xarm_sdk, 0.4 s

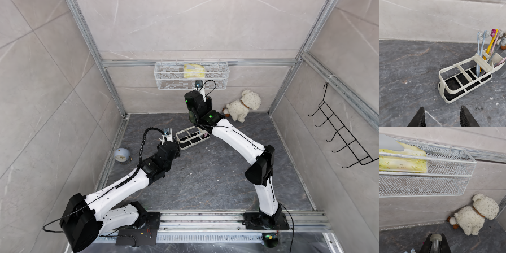R 481 -12 386, 95 -26 -17, -23 -96 16, 9. L 318 153 230, 92 -5 -39, -3 -100 7, 33. Camera -135 56 877, 65 1 -76, 0 -100 -1
right.set_servo_cartesian([480.7, -11.8, 386.3, 135.1, -76.5, 30.5])
right.set_gripper_position(81)
left.set_servo_cartesian([317.7, 153.3, 230.2, 169.3, -66.5, 8.2])
left.set_gripper_position(297)

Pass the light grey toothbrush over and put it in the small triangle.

right.set_servo_cartesian([490.0, -11.1, 382.6, 115.3, -81.8, 45.3])
right.set_gripper_position(0)
left.set_servo_cartesian([323.3, 203.1, 233.1, 177.7, -60.7, -7.2])
left.set_gripper_position(307)
